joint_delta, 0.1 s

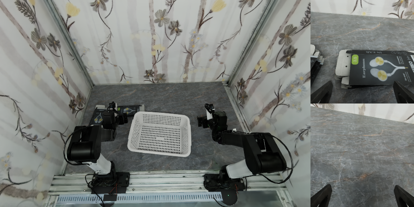R joints 6 85 24 30 -2 -6, 374 -260 72, 85 12 -51, 19 -98 8, 95. L joints 5 90 24 37 2 -5, 387 319 63, 87 0 -49, 4 -100 8, 95. Camera -155 44 883, 61 3 -79, 2 -100 -2

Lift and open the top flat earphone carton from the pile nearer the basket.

R480451569418397473500 L523518591371571596500
